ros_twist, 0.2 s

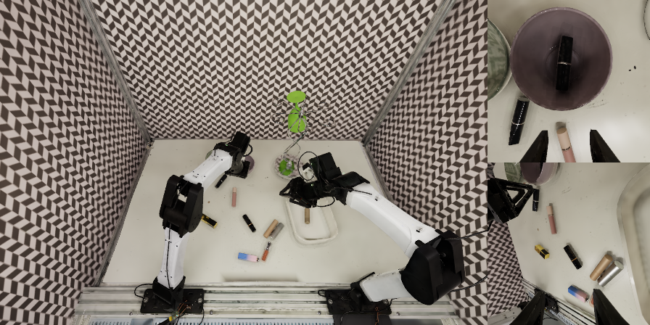R 297 -83 175, 24 61 -76, -15 -75 -65, 49. L 463 94 94, 37 -11 -92, -28 -96 1, 38. Camera -115 70 877, 63 0 -78, 0 -100 0

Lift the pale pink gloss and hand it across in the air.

right_twist: {linear: {x: 0.009, y: 0.031, z: 0.007}, angular: {x: 0.18, y: 0.01, z: 0.01}}
right_gripper: {position: 0.049}
left_twist: {linear: {x: -0.123, y: 0.022, z: -0.015}, angular: {x: 0.03, y: 0.07, z: 0.21}}
left_gripper: {position: 0.039}
